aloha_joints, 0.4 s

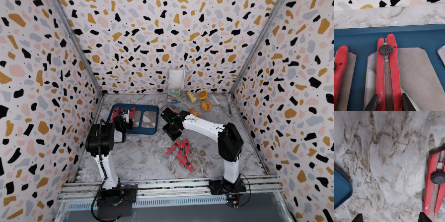R joints 44 113 91 -54 -1 97, 308 -2 90, 16 19 -97, -77 -59 -24, 60. L joints 0 120 48 46 11 6, 498 275 25, 88 -19 -44, -21 -98 0, 28. Camera -113 73 882, 61 -8 -79, -9 -100 3
[0.007, 2.098, 0.834, 0.803, 0.189, 0.103, 0.28, 0.764, 1.972, 1.585, -0.938, -0.024, 1.686, 0.61]

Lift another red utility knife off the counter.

[0.024, 2.116, 0.835, 0.848, 0.138, 0.095, 0.00, 0.776, 1.979, 1.536, -1.079, -0.012, 1.640, 0.61]
